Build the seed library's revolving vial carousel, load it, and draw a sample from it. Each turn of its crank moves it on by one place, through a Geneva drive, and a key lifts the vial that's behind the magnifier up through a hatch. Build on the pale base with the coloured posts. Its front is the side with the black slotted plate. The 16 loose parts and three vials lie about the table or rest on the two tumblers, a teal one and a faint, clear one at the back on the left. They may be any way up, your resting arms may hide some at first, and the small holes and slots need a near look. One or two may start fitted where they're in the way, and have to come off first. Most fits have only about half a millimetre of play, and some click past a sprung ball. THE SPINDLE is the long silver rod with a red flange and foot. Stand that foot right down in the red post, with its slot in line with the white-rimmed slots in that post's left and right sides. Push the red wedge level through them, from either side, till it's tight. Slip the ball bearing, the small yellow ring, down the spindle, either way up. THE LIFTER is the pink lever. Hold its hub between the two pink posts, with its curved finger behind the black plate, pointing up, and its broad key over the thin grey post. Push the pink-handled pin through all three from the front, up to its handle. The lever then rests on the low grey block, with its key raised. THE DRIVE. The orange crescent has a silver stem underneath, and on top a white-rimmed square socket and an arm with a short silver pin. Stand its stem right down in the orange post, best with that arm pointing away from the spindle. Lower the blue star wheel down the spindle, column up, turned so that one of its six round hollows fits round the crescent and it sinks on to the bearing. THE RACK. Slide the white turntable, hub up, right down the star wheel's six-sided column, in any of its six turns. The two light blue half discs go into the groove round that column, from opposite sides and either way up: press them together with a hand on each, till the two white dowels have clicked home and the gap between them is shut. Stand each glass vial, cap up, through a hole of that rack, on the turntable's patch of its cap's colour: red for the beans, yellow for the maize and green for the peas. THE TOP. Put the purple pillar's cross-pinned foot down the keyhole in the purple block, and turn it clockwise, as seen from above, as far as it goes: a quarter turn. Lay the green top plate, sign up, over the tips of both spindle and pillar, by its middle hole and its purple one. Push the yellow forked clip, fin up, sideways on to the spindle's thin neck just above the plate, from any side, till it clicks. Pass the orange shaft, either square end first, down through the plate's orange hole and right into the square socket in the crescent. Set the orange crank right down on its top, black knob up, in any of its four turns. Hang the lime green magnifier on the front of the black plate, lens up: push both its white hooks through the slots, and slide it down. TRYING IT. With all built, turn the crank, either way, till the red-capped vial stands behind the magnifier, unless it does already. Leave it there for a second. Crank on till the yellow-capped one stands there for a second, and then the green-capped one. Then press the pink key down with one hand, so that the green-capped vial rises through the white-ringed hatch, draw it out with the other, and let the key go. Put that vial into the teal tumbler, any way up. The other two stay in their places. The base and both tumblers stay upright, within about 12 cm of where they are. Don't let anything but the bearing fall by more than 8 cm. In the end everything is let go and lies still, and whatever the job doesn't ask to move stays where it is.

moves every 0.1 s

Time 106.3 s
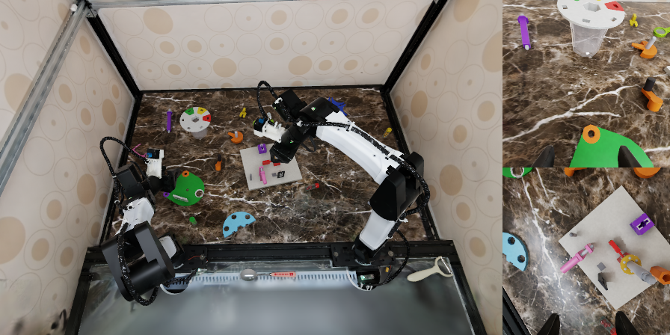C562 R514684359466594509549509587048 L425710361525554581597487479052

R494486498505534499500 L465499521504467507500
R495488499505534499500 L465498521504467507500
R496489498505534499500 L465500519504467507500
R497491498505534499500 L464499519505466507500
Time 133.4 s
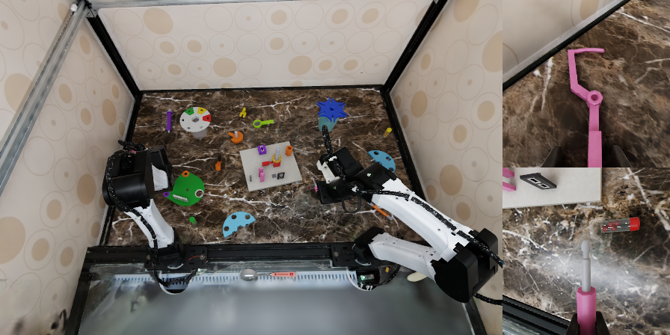C562 R549703332470593520595526519012 L397730380445558560573500568040

L499504511501504500500
L501504509500504499500
L502503506499504499500
L503504504498504499500
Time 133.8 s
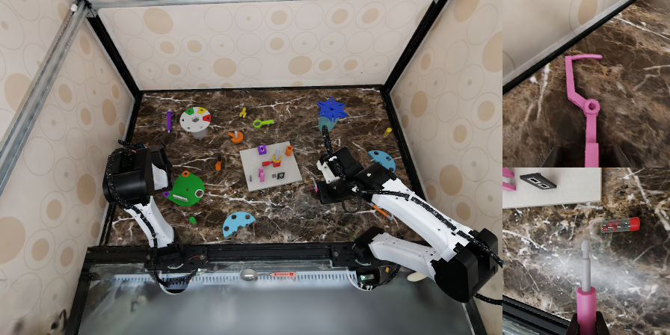C562 R549703332470593520595526519012 L396730381444557561573499568040

L503504504498503499500
L503504503498503499500
L503504503498503499500
L503504502498503499500
L502504501498503499500
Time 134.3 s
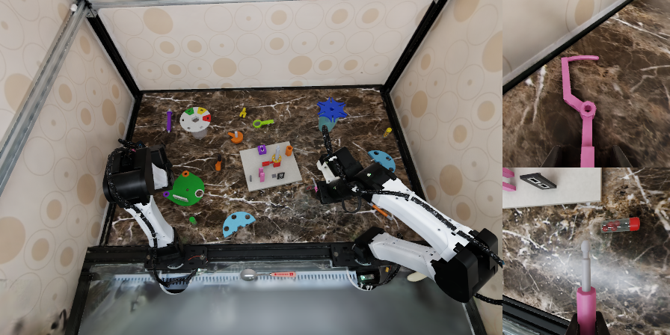C562 R549703332470593520595526519012 L397730382445557562574499567040

L502504500
L502504499
L502504498
L502503498
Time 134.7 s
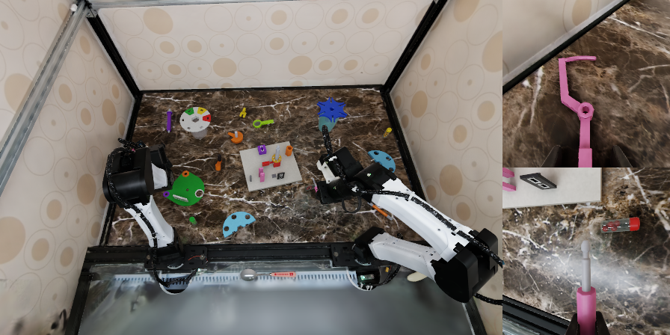C562 R549703332470593520595526519012 L397730383446557562575499566040

L501503498
L501503498
L501503498
L501503498
L501503498
L501503498
L501503498
L501503498
L501502498
L501502498
L501502498499500499461
L501502498499500499461
L501502498499500499484
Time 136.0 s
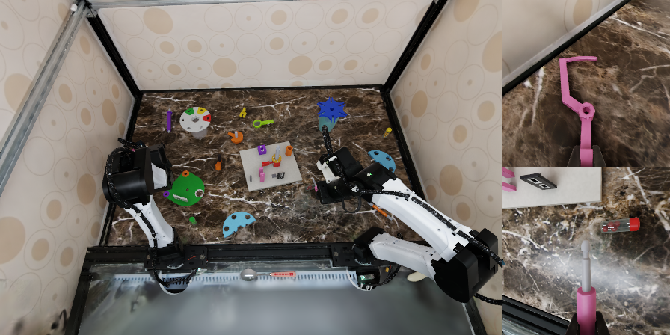C562 R549703332470593520595526519012 L396730382446557562575500566008

L502502498499500499493
L502502498499500499493
L502502498499500499493
L502502498
L502502498
L502502498
L502502498
L502502498
L502502498
L502502498
L501502498
L502489498
L503476498
L514460495497504494493
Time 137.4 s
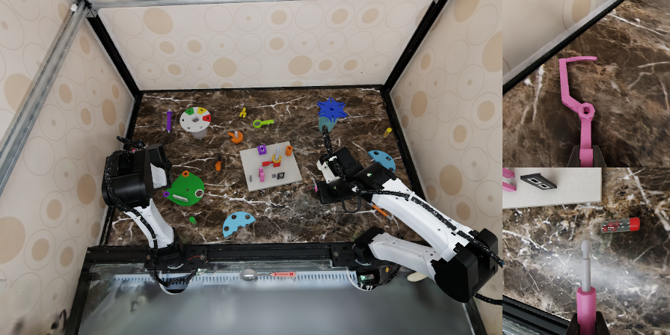C562 R549703332470593520595526519012 L398729381448561560576500565008

L522447495497507491493
L531435497497510487493
L538432498497513485493
L545441493494514483493
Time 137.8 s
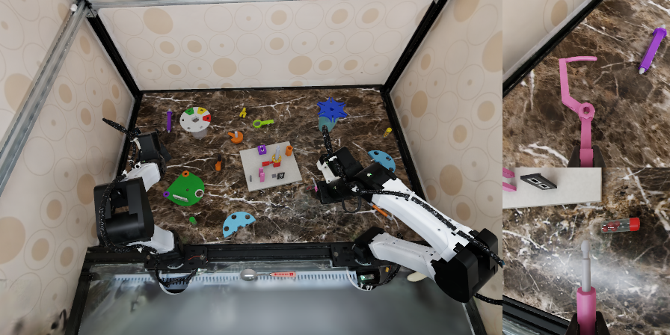C562 R549703332470593520595526519012 L407710380465569563583492556008

L549450487491515482493
L548461486490515481493
L545466486491514481493
L542470488492514481493
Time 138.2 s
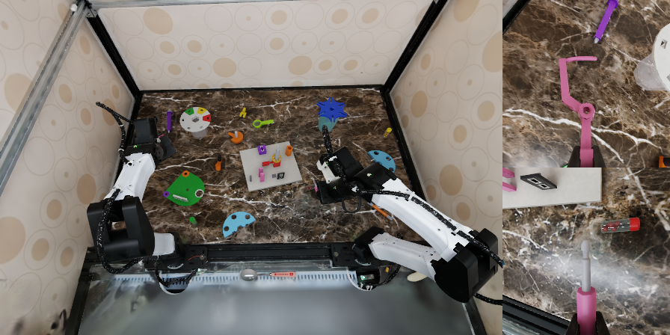C562 R549703332470593520595526519012 L421700376490582556588481544008

L543470489494515482493
L543469492496515482493
L545471493497516482493
L546474494497516481493
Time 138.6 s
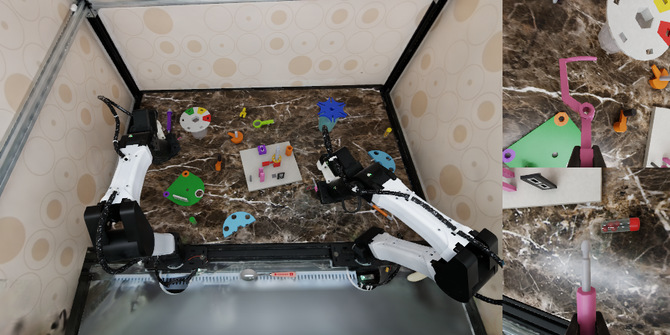C562 R549703332470593520595526519012 L434693371515587547588466534009

L546477495496517481493
L546478495496517481493
L547476495497518482493
L547475494498518481493
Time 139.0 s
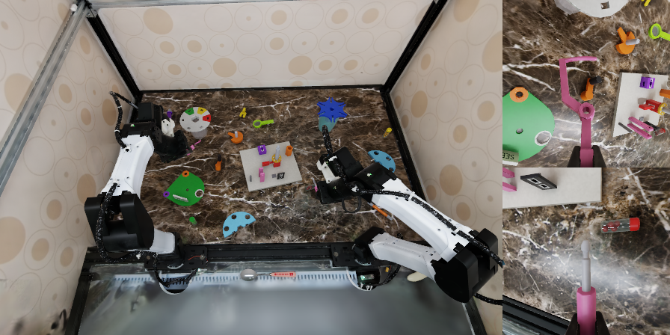C562 R549703332470593520595526519012 L447689368539586533584451526009

L547475494498518481493
L547475494497518480493
L547475494497518480493
L547475493498518480493
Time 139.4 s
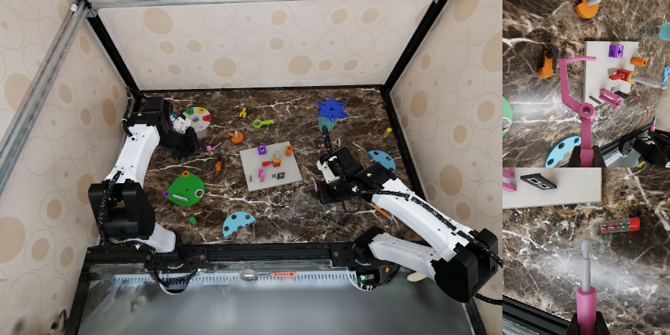C562 R549703332470593520595526519012 L459685365558579519577439519009

L547476492498517479493
L547479492498517479493
L546482492498517478493
L546489492498517477493
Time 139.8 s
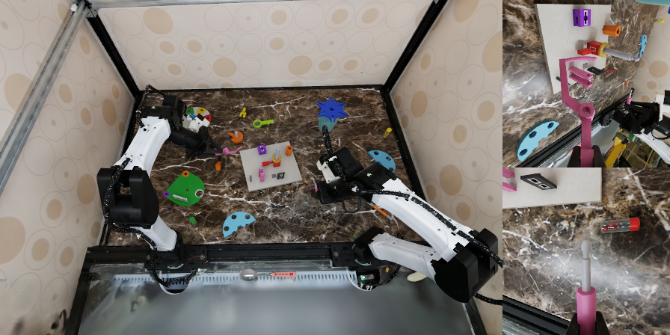C562 R549703332470593520595526519012 L474682362576566500565425513009

L547493492498517477493
L547500492498517477493
L545504493498516477493
L534501497501512481493
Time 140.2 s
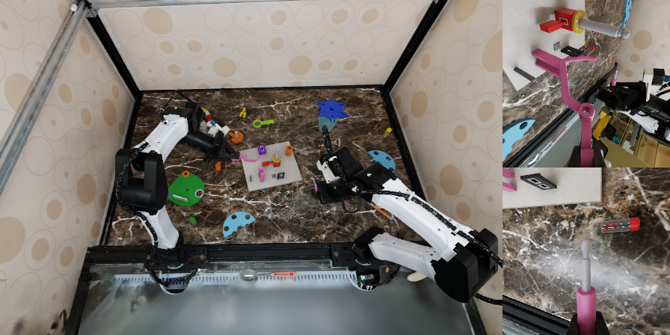C562 R549703332470593520595526519012 L486687358585549481552416513009

L532504498502511481493
L530504498503510481493
L529505498503510482493
L522507500504507485493
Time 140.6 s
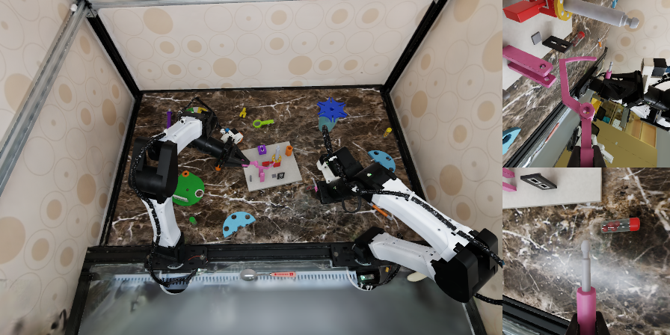C562 R549703332470593520595526519012 L494692356588536470542410514009

L516505502506504488493
L512503504507503490493
L510505502506502492493
L508505501505502493493
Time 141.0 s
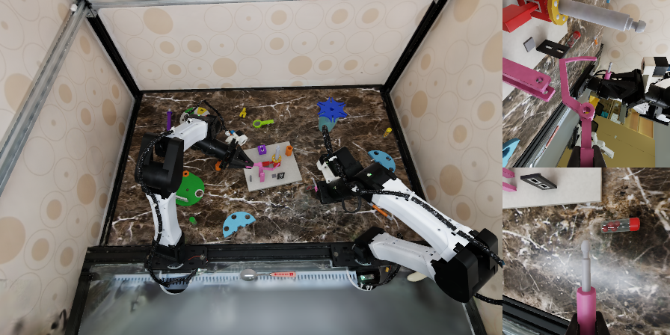C562 R549703332470593520595526519012 L496695357589532468537408512009

L506504500505501494493
L505504500505501495493
L504505499504501496493
L504506500504501496493
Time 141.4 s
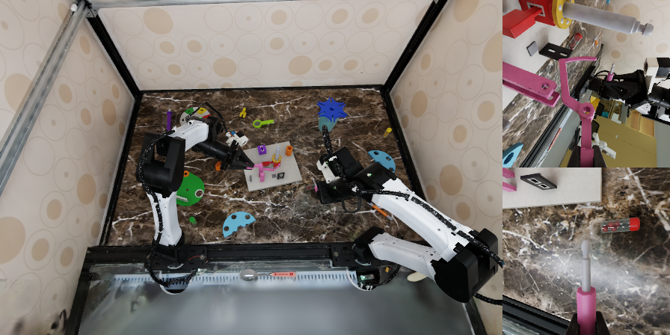C562 R549703332470593520595526519012 L497697357590531468536407511009

L504507500503501496493
L504505499503501496493
L504501499504501496493
L504498499504501496493
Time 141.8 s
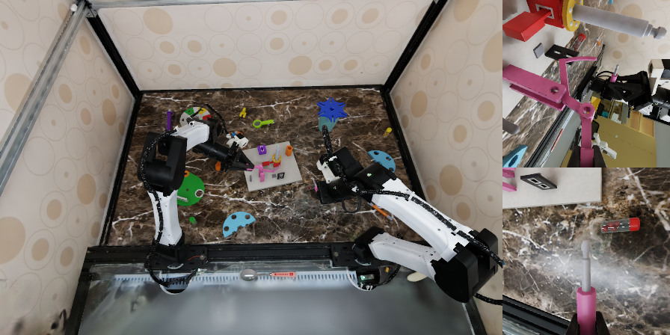C562 R549703332470593520595526519012 L497700357590531468536407511009

L504497499504501496493
L504497499504501496493
L504497499504501496493
L503497499503501497493
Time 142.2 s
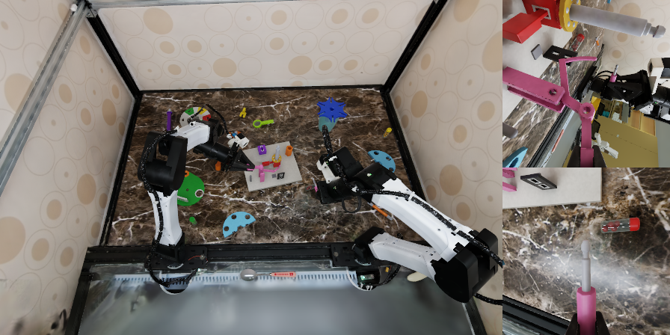C562 R549703332470593520595526519012 L497700357590530468535407510009

L502497500502500498493
L501497500
L500497500
L500497500
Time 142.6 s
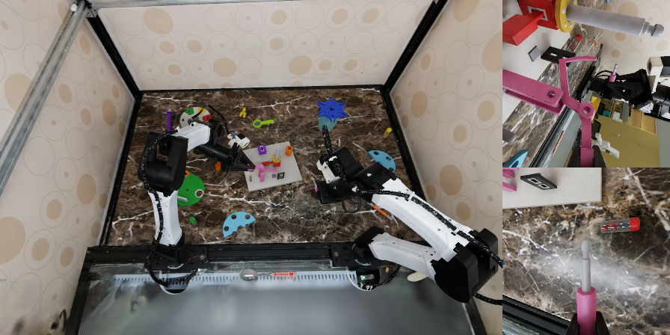C562 R549703332470593520595526519012 L498700357590529468533406508009

L500496500
L500496500
L500497500
L500497500
L500497500
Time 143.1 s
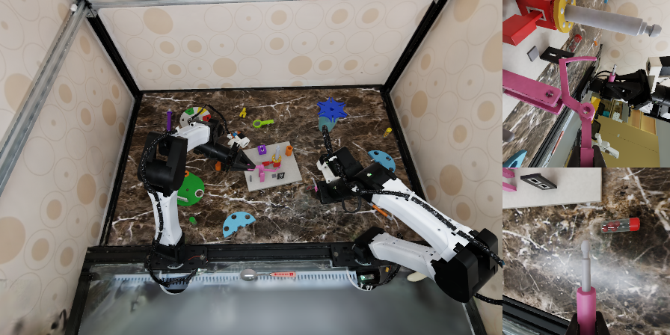C562 R549703332470593520595526519012 L498699357590529468533406508009

hold
hold
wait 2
L500505500501501499493
L500508499
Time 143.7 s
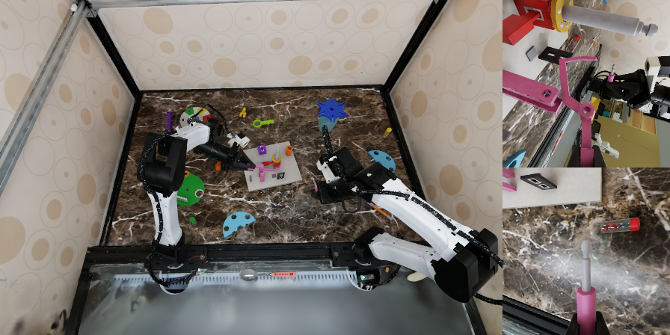C562 R549703332470593520595526519012 L498699357590529468533406508009

L500511499502500498493
L500511499
L500512500
L501510502502500497493
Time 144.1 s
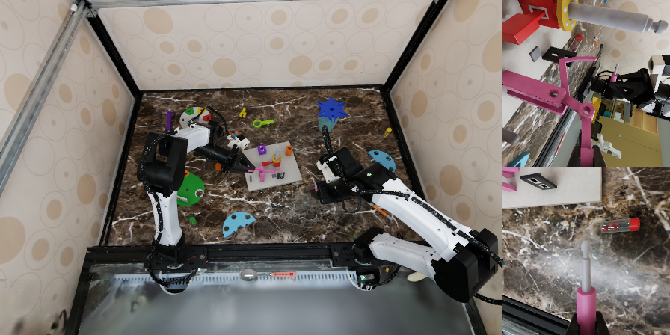C562 R549703332470593520595526519012 L498701356591529469532405506009

L501512501502500497493
L501512500
L500511501
L501509502
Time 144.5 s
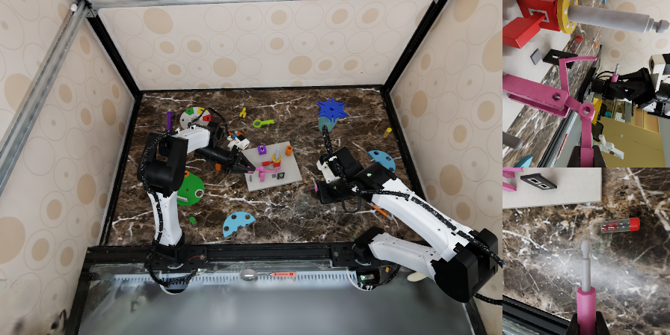C562 R549703332470593520595526519012 L498702356591528470530405505009

L500508501
L500508501
L500508500
L500508500
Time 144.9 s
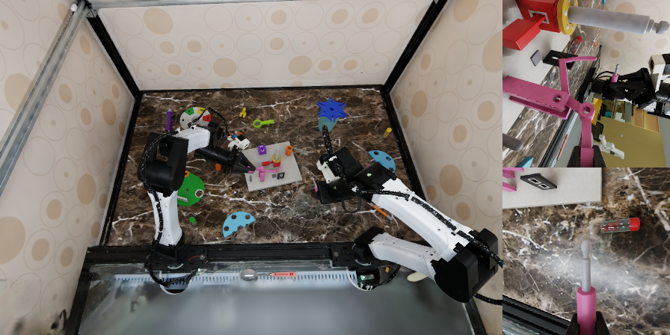C562 R549703332470593520595526519012 L498703356591527470530405505009

L500507500
L500504500
hold
hold
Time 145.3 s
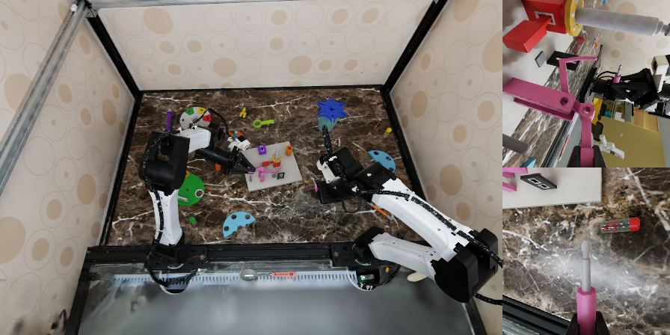C562 R549703332470593520595526519012 L498704356591527469530405505009

hold
L499502500
L498504500499500501493
L499503500
L499502500
hold
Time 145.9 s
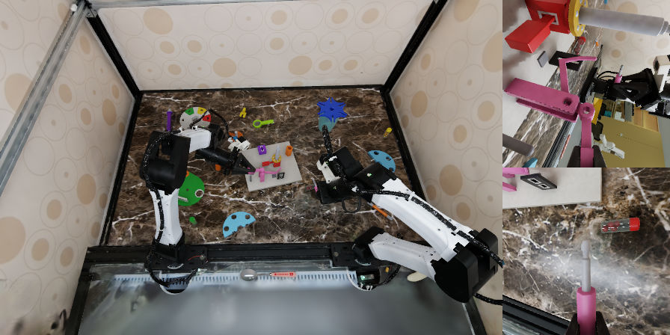C562 R549703332470593520595526519012 L498705356591527469530405505009

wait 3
L499501500
L498502500498500501493
L498504500
L499505500
L499507501498500501493
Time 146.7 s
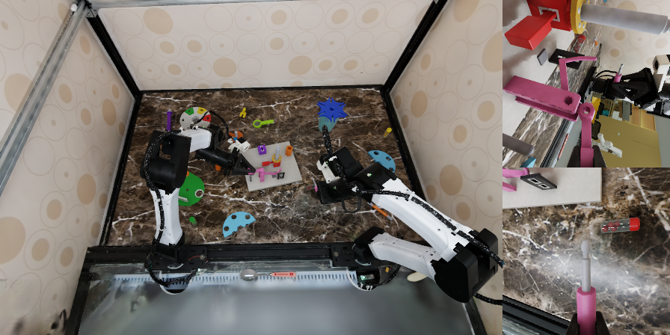C562 R549703332470593520595526519012 L498705356591525468529404507009

L499509502
L499512502
L500500500500500500493
L500500500500500500493
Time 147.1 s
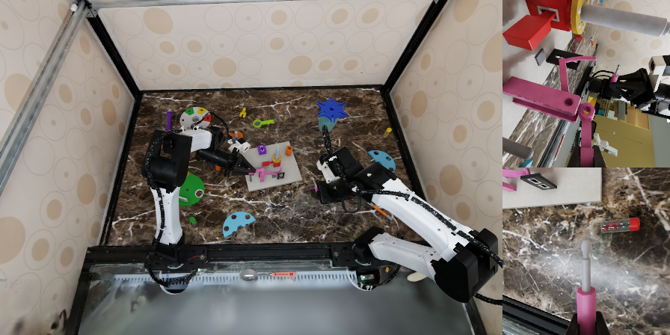C562 R549703332470593520595526519012 L498705356592522469526404509009

hold
hold
L498501502
L497502503501499501493
L497502503
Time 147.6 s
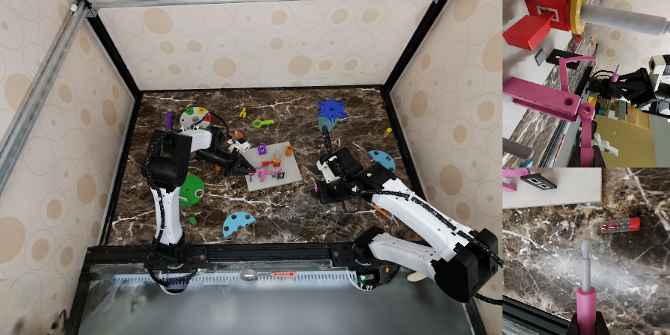C562 R549703332470593520595526519012 L498705356592522469526404509009

L497502503
L497502503
L497502503
L497502503
L498502503
L498502502
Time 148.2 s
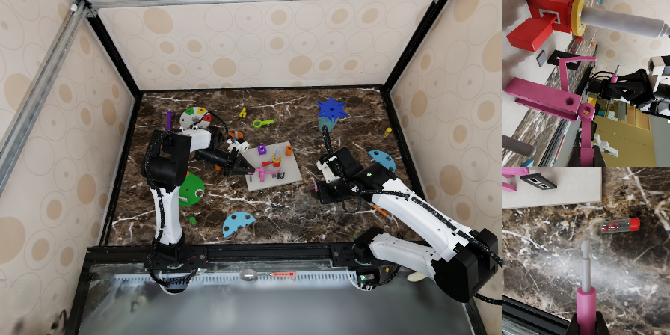C562 R549703332470593520595526519012 L498705357593522469526404509009

L499502501
hold
hold
hold
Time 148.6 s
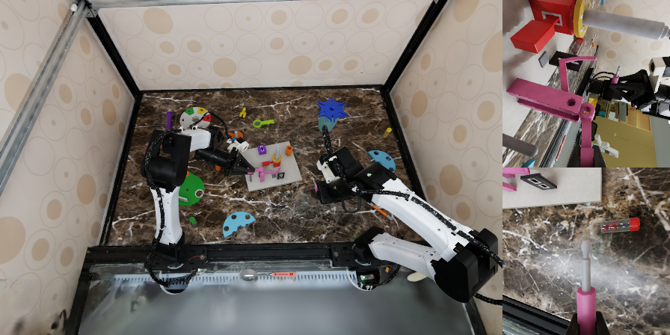C562 R549703332470593520595526519012 L497705357592523470527404509009

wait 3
L500502500
L500505500
L500507500499500501493
L500509500
L500511500
L500512500
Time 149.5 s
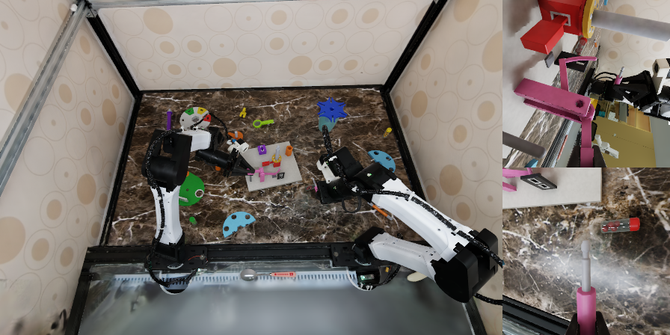C562 R549703332470593520595526519012 L497708357592524469528404510009

L500508501
L500504501
L500502501
hold
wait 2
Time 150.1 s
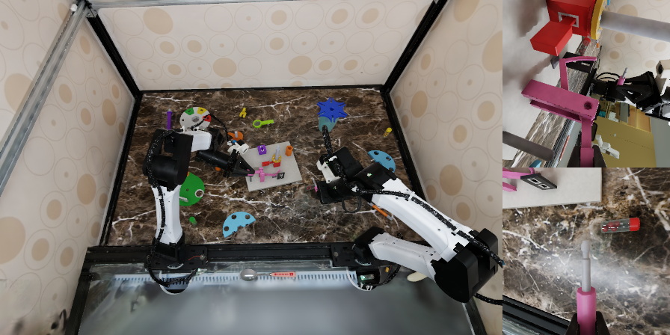C562 R549703332470593520595526519012 L497709357592524469528405510009

R487504499
R473508499
R461511500
R456511504502502502490
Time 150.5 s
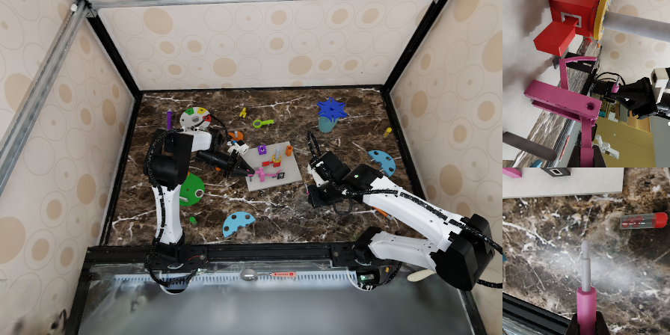C562 R542707330472595516594525522012 L497709357592524469528405510009

R457509507503504503490
R454507509504505504490
R452505510505505504490
R452505510505505504490
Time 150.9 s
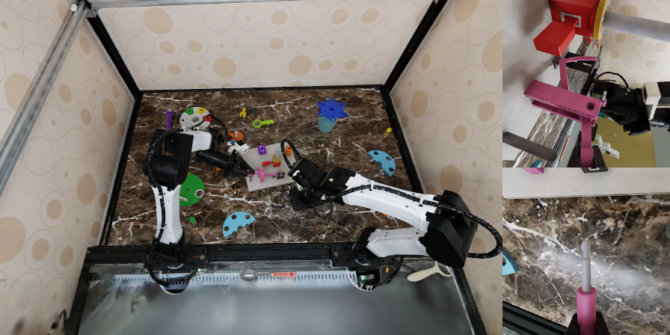C562 R529712329472595515594524523012 L497709357592524469528405510009

R453505509504505504490
R456505508504505504490
R461504507504504504490
R472502507503504504490
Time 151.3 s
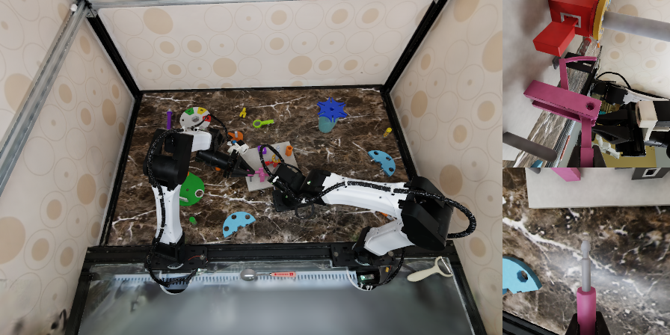C562 R517715330471594517594525521012 L497709357592524469528405510009

R477500510503503503490
R480500513503503503490
R481500513503502502490
R484500511503501502490
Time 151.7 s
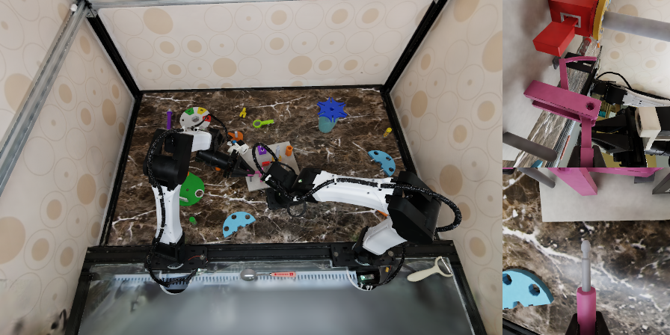C562 R512716333471594518595526520012 L497709357592524469528405510009

R487500508
R490499509
R493499510
R494498512
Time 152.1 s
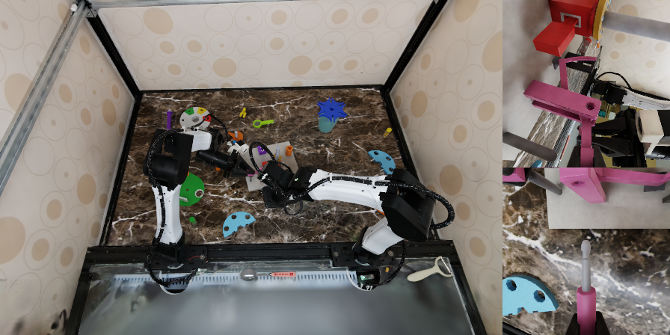C562 R509716334470594518594526520012 L497709357592524469528405510009

R494498512
R495498511
R495499508
R496499505
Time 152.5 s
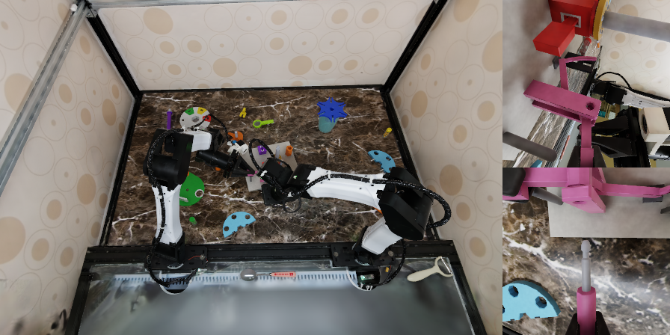C562 R509716336470594519595526519012 L497709357592524469528405510009

R496499504
R496499504
R496499504
R497499503
R498499503
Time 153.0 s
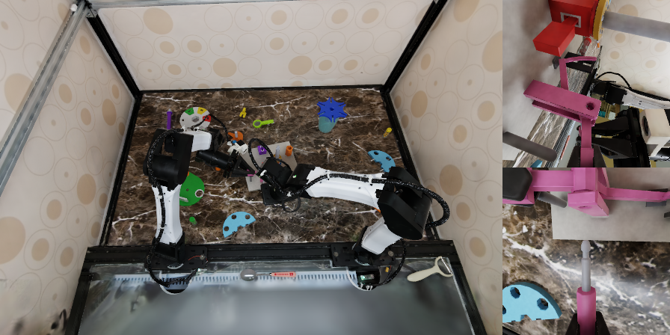C562 R508716337469593519594527520012 L497709357592524469528405510009

R499499502
hold
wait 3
R500500503
R500499506
